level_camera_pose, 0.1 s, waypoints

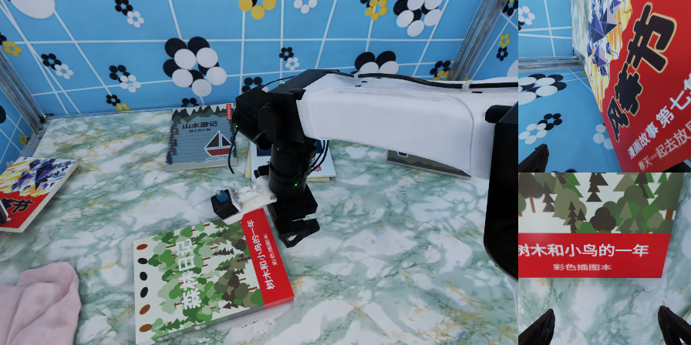R 24 469 298, -7 100 -3, -29 1 96, 93. L -577 478 339, -16 47 87, 12 88 -45, 93. Camera 542, -2 76 65, 100 3 0
R506617324493600497471501596093 L356619335484547587512588455093

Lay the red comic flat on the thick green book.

R506617324494600497472501596093 L356614337483540590508592461093
